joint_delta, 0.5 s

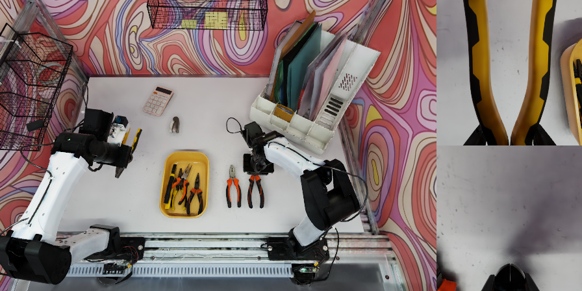R joints 26 95 58 -49 0 28, 262 -175 34, 7 3 -100, -3 -100 -3, 23. L joints -8 69 66 -67 2 5, 254 262 175, 34 -9 -94, -22 -97 1, 40. Camera -110 -45 933, 47 0 -88, 0 -100 0

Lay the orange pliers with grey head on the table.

R498512486525479489477 L500500500500500500460
